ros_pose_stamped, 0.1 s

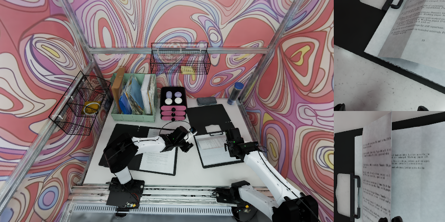R 248 -306 118, 51 -30 -81, -86 -21 -46, 2. L 272 -47 85, 43 -58 -69, -80 -60 0, 62. Camera -143 38 891, 63 8 -77, 9 -100 -2
right_pose: {position: {x: 0.2480, y: -0.3059, z: 0.1179}, orientation: {x: -0.716, y: 0.626, z: -0.305, w: 0.057}}
right_gripper: {position: 0.0015}
left_pose: {position: {x: 0.2716, y: -0.0471, z: 0.0846}, orientation: {x: 0.822, y: -0.412, z: 0.351, w: 0.175}}
left_gripper: {position: 0.0623}

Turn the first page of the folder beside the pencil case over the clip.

right_pose: {position: {x: 0.2870, y: -0.2951, z: 0.1450}, orientation: {x: -0.733, y: 0.622, z: -0.275, w: 0.021}}
right_gripper: {position: 0.0012}
left_pose: {position: {x: 0.2716, y: -0.0471, z: 0.0847}, orientation: {x: 0.822, y: -0.412, z: 0.351, w: 0.176}}
left_gripper: {position: 0.0625}
